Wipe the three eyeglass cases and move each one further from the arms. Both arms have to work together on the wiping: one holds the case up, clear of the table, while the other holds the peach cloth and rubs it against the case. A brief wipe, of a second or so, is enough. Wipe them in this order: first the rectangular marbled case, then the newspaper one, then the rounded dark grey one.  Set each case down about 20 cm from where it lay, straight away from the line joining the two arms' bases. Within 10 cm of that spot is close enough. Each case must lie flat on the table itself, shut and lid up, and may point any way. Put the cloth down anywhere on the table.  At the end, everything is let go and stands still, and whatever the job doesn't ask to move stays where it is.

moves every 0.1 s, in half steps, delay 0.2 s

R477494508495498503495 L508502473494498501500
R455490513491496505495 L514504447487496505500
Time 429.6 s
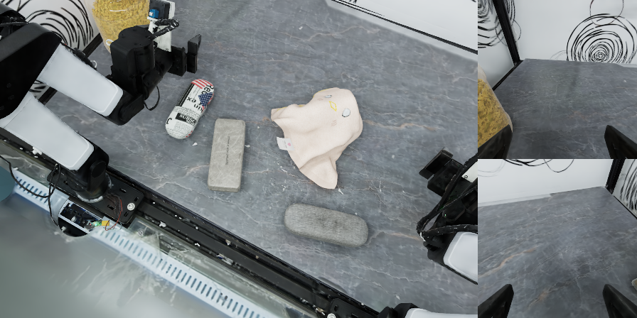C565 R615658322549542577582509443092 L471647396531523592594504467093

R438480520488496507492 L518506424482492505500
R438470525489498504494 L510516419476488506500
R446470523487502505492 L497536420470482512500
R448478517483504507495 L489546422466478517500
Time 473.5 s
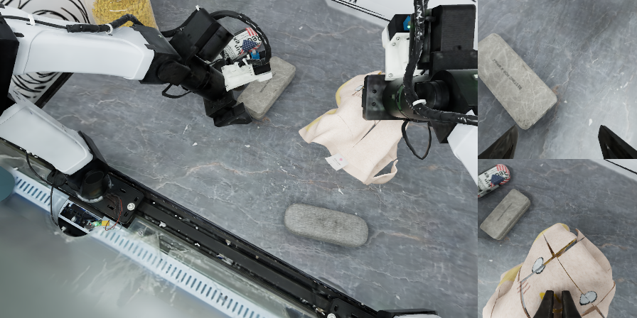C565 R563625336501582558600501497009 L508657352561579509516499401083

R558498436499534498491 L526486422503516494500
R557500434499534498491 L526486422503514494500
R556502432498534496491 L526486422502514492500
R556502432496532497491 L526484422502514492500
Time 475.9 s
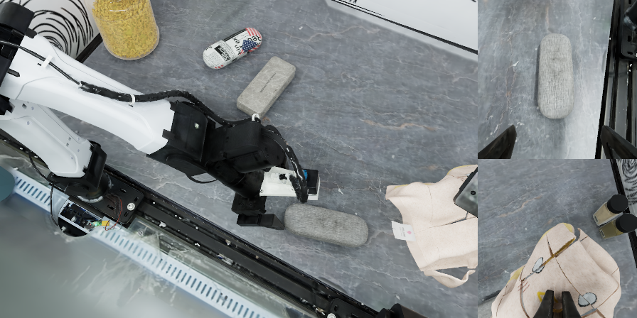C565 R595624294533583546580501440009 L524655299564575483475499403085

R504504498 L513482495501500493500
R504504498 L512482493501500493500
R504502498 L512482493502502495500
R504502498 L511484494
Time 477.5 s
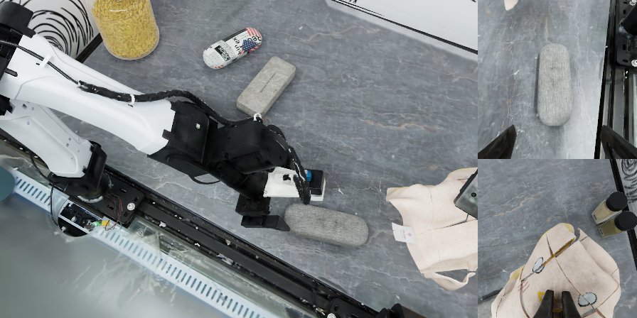C565 R595625294533583545580501440009 L526652298566573483475500403085

hold
hold
hold
hold
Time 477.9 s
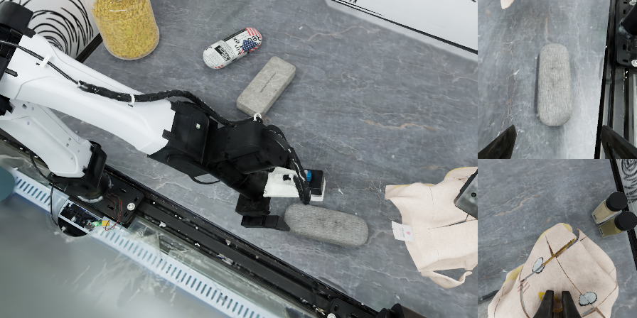C565 R595625294533583545580501440009 L526652298566573483475500403085

hold
hold
hold
hold
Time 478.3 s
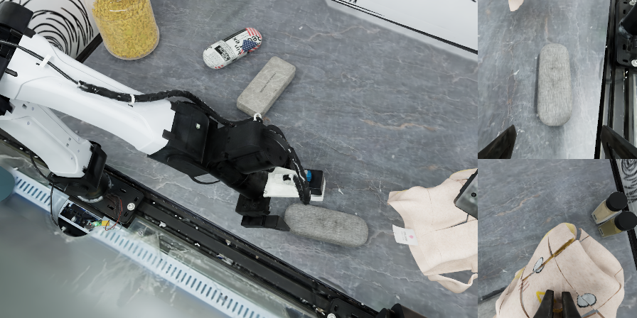C565 R595625294533583545580501440009 L526652298566573483475500403085

hold
hold
hold
hold
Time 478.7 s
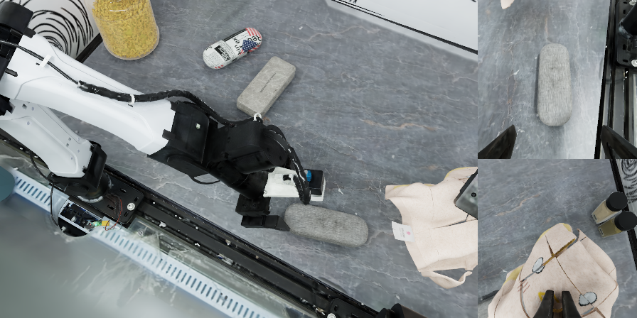C565 R595625294533583545580501440009 L526652298566573483475500403085

hold
hold
hold
hold
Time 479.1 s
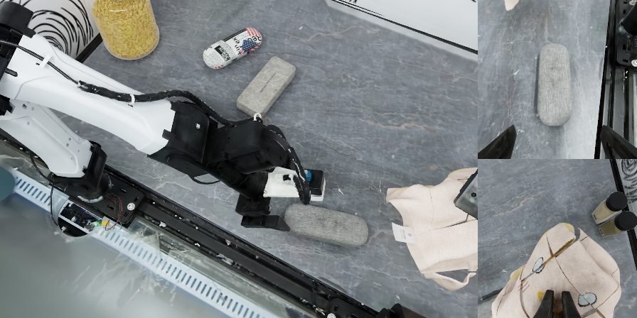C565 R595625294533583545580501440009 L526652298566573483475500403085

hold
hold
hold
hold
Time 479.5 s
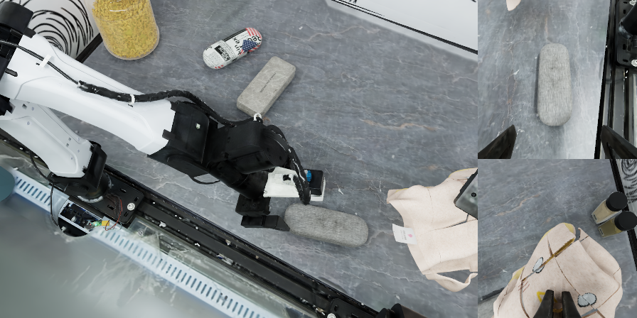C565 R595625294533583545580501440009 L526652298566573483475500403085

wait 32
L521514497
L541528496
L556544494
L567542493499498494500
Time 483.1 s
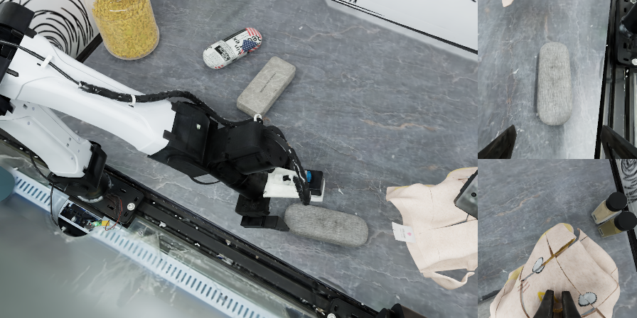C565 R595625294533583545580501440009 L527658298562576483474500403085

L564530492498498488500
L556520494498498483500
L547514495498498483500
L537504496499498485500
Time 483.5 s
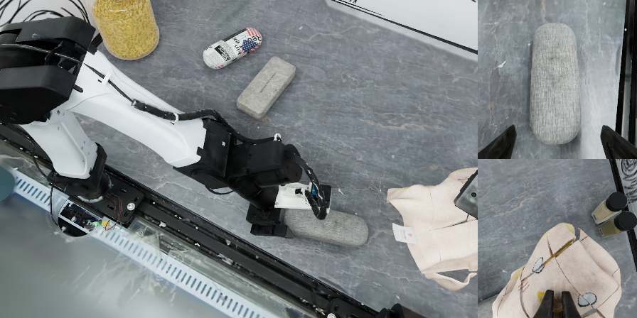C565 R595625294533583545580501440009 L531667297561578484475500403085

L526508497498500488500
L519514497498500492500
L512520498
L511524499
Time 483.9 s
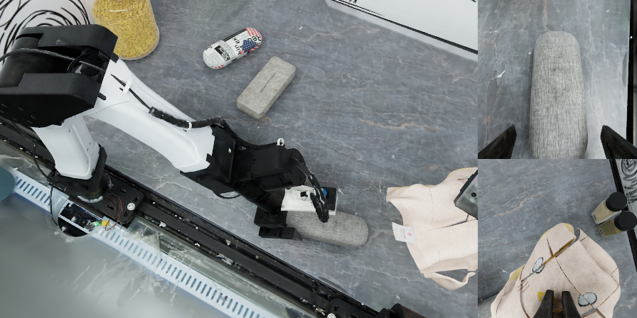C565 R595625294533583545580501440009 L534668297565575484475501403085

L511520499
L512520500
L512518500
L509516500
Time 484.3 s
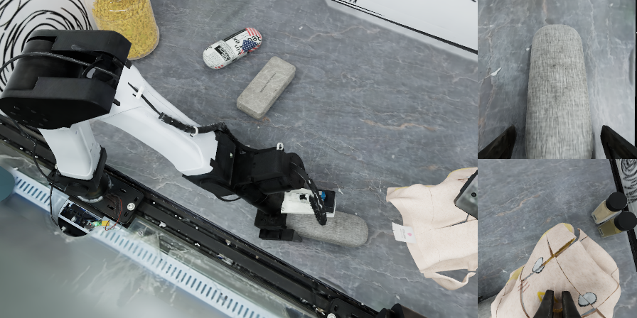C565 R595625294533583545580501440009 L534672297564575484475501403085

L509510500
L509504500
L509502500
L507504501
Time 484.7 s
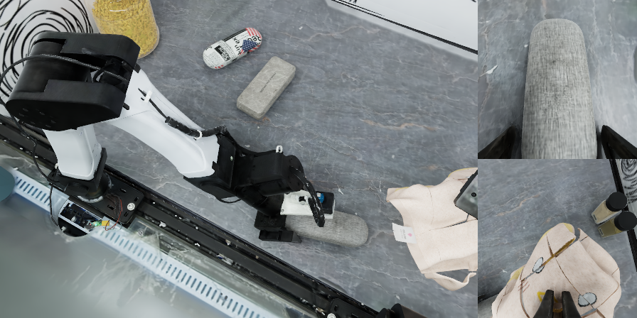C565 R595625294533583545580501440009 L534673297565574484475501403085

L507504501
L507504501
L503504501
L503500501
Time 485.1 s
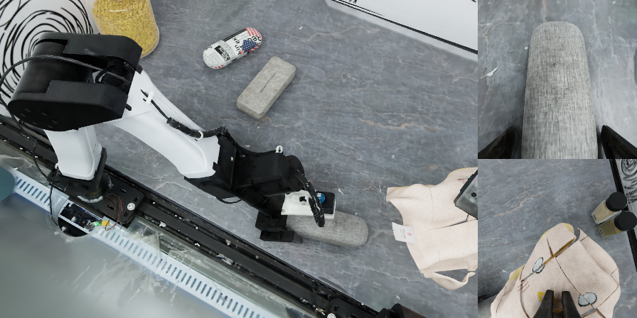C565 R595625294533583545580501440009 L535674297565574484475501403085

hold
hold
hold
L501500502500498500460
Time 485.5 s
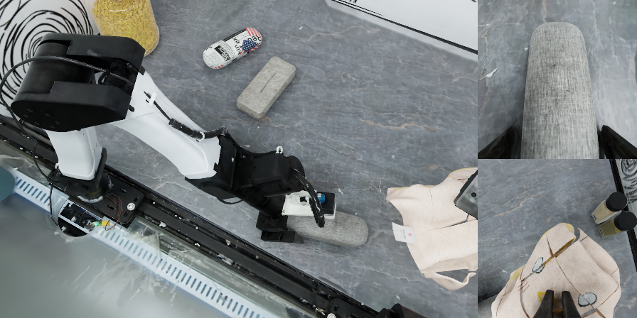C565 R595625294533583545580501440009 L535674297566573484475501403085

L500500500500498500460
L500500500500500500460
L500500500500500500460
L500500500500500500460
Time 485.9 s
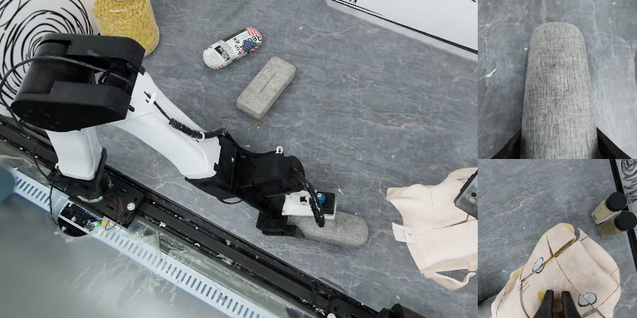C565 R595625294533583545580501440009 L535674297566573483475501403062

L500500500500500500460
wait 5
R499500510 L502474504500502500490
R496500523 L506450506500506500490
R495498532 L522436520500512500490
R494496540 L540424531499518498490
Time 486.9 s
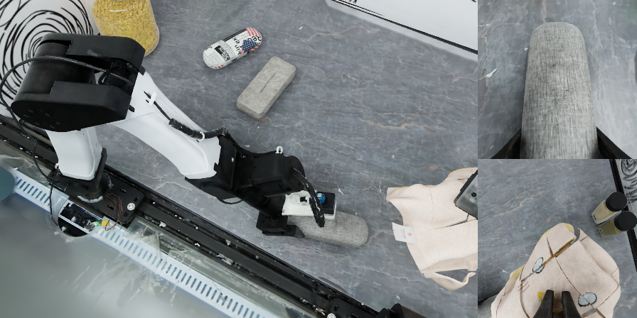C565 R595626295533584544580500440009 L535673297564575483474500403062

R497488540 L559426541499524494490
R498482542507502496491 L561436540499528494490
R499478544507502496491 L556458535499534498490
R496478543507502496491 L550480532499536503490
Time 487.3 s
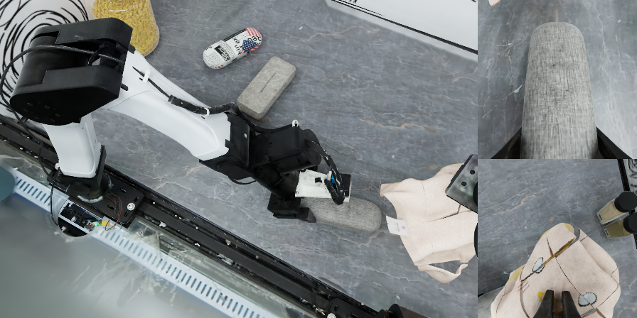C565 R594627299532585543581499441009 L544663305566573481471501404062

R498480542507502496491 L546488534497536504490
R498482542508502498491 L545484532496536502490
R498482542506502499491 L550476532497536499490
R497482545506502499491 L551474531497536499490
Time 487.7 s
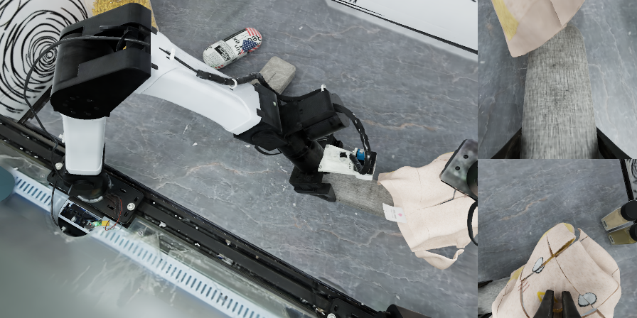C565 R593627305532584543581499441009 L553663314562574474460501408062

R496480546505502497491 L550474532496536500490
R495482544505502497491 L548476533496536500490
R489510522505502497491 L525482516494528501490
R484538500506502499491 L501488497495522503490
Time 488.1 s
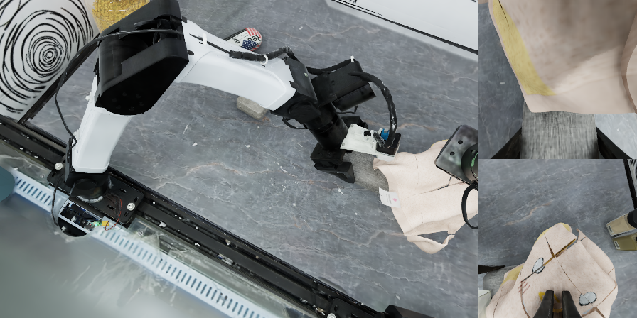C565 R592627311532584543581499441009 L565660323559574467448503415062

R484544488 L485492481493516504490
R473534467 L489488481492512502490
R462512459507502496491 L498482483492510498490
R467502465507502496491 L500482484494510497490
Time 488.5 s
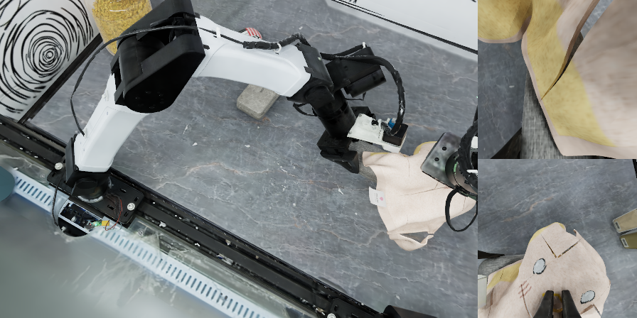C565 R589634308532584543581499441009 L564661325555575464445501417062

R474500464 L502480487495508496490
R481506465 L505482493497504495490
R491512480494504501491 L504488495
R505512497492502502491 L504492498
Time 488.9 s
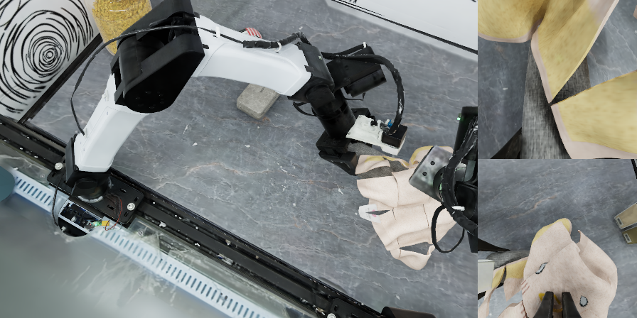C565 R585633304534581548581501441009 L564660323554574460442499419062

R528510526492502502491 L503494501
R539506549494500501491 L503494501
R535494560 L503494501
R525484562505492502491 L503494501
